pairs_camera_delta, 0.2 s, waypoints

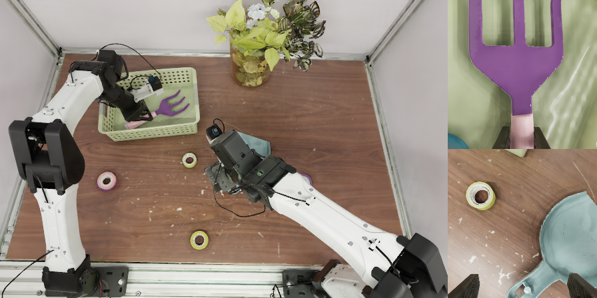R 5 44 701, -26 -5 96, 85 -49 20, 74. L -246 -109 854, 43 31 85, 50 70 -51, 19. Camera 777, 1 -38 -93

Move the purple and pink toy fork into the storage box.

R: position x=+0 y=+0 z=+0 rotation rx=+0.0 ry=-0.1 rz=+0.0 | L: position x=+0 y=+1 z=+2 rotation rx=-0.3 ry=-0.1 rz=+0.3 grip=-19
